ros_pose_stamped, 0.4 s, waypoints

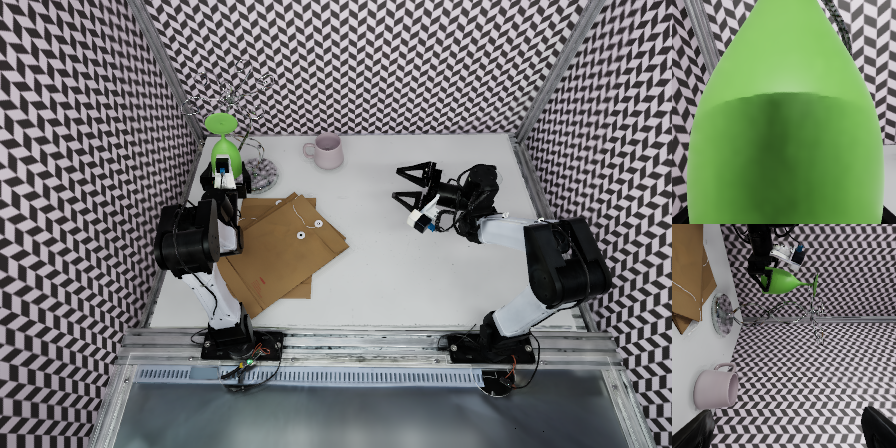R 336 -83 230, 29 96 0, 0 0 100, 91. L 444 381 178, 99 15 8, 16 -97 -18, 82. Camera -197 48 895, 53 3 -85, 2 -100 -2
right_pose: {position: {x: 0.3361, y: -0.0828, z: 0.2303}, orientation: {x: 0.103, y: 0.699, z: 0.700, w: 0.102}}
right_gripper: {position: 0.0908}
left_pose: {position: {x: 0.4442, y: 0.3805, z: 0.1776}, orientation: {x: -0.679, y: 0.011, z: -0.725, w: 0.120}}
left_gripper: {position: 0.0821}

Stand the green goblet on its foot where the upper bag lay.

right_pose: {position: {x: 0.3361, y: -0.0828, z: 0.2303}, orientation: {x: 0.103, y: 0.700, z: 0.700, w: 0.102}}
right_gripper: {position: 0.0924}
left_pose: {position: {x: 0.4464, y: 0.3788, z: 0.1954}, orientation: {x: -0.661, y: 0.014, z: -0.741, w: 0.121}}
left_gripper: {position: 0.0678}
